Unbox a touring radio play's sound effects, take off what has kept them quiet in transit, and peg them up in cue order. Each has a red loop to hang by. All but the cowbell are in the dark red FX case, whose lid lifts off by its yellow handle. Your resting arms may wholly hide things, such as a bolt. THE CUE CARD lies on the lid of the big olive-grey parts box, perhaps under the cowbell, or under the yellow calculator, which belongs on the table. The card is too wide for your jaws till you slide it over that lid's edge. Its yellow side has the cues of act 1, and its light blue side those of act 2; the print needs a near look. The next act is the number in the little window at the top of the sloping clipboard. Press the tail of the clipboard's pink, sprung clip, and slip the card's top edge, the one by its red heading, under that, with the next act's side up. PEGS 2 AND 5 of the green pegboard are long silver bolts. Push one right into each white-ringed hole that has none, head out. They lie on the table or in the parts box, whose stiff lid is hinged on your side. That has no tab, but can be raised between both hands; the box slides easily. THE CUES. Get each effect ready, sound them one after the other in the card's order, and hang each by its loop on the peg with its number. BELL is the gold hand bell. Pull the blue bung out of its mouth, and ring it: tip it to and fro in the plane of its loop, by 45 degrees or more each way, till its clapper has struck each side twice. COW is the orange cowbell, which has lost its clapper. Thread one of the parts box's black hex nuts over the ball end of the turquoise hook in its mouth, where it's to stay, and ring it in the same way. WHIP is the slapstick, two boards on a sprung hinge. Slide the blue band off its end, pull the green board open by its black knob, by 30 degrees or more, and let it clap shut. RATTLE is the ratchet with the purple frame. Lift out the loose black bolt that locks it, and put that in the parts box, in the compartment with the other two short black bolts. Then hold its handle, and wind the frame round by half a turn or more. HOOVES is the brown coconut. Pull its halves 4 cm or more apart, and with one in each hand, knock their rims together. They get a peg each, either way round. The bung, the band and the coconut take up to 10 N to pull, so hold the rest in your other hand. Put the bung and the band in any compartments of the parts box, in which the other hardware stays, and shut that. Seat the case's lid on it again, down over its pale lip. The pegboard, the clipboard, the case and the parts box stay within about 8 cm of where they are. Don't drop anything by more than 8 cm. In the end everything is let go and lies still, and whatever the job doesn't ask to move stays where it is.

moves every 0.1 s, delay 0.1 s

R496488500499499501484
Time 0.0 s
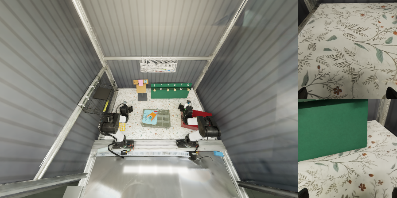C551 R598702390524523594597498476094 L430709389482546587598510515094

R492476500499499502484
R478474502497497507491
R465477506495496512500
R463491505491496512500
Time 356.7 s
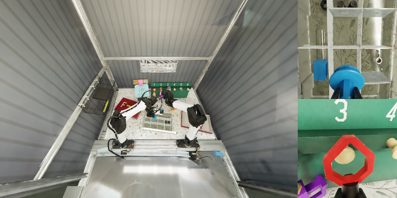C551 R553687420519535592598484486016 L508690345531595491484496401016

R501505506501502503490
R501504506501502503490
R501504506501502503490
R501505506501502503490
R501505504
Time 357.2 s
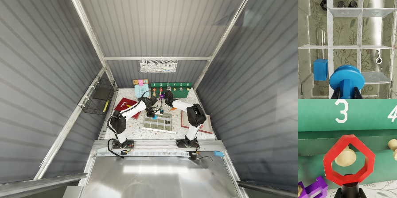C551 R553687420519535592598485485016 L508690345531595491484496401016

R501503503
hold
R500498501
hold
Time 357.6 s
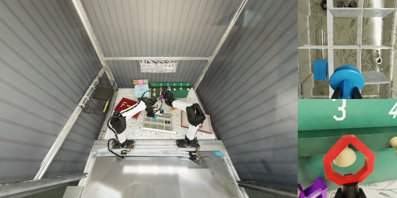C551 R553688421520535592598487484016 L508690345531595491484496401016

hold
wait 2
R499501500498500500490 L501511501501500506490
R498502500496500501490 L503521502502500512490
R498505500495500501490 L504531502502500515490
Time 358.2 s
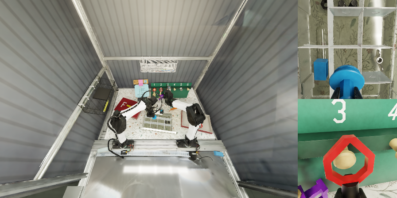C551 R553687422520534592598488483016 L508691346529595492484497401016

R500511499495500500490 L503535500502500516490
R501515498495500499490 L499535500502499511490
R501515498496501498490 L498535502503499506490
R501513499496501498490 L497536501502499503490
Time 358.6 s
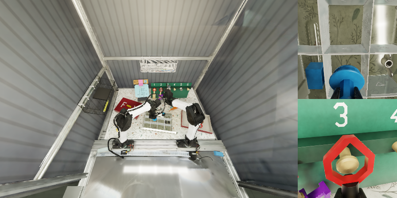C551 R552687423519535592598489483016 L510702346517598493483495401016

R502510500497501498490 L497539499
R502507500498501498490 L499529500
R502506500498502498490 L500518500
R502505501498502498490 L499508499
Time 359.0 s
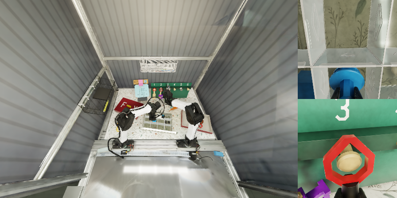C551 R552689423520536591598489483016 L509711346515599493484496401016

R503507501498502498490 L498506498
R503510499498502498490 L496506496
R504512498498502498490 L496505496
R504512497498502498490 L497503497
